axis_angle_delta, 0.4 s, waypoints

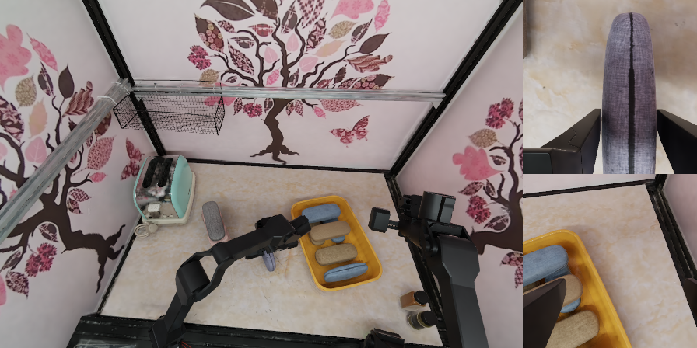R 314 -357 279, 69 -12 -71, -17 -98 0, 85. L 293 26 74, 27 25 -93, 36 -92 -14, 35. Camera -43 18 885, 64 4 -77, 6 -100 0

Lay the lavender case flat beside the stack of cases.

right position: 0.0 0.0 0.0
left position: 4.9 0.7 -0.6; rotation: -0.68 -0.52 0.52 27.7; gripper: 1.9
